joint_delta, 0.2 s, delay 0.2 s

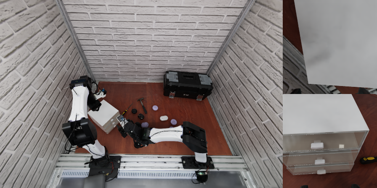R joints 75 113 73 13 23 11, 209 212 135, 59 68 -44, 75 -66 0, 44. L joints 16 95 99 -89 -3 54, 297 397 211, 7 7 -100, -63 -77 -10, 60. Camera -121 81 877, 63 -1 -78, 0 -100 2

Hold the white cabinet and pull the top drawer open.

R520516525480519510501 L514516489529533535499
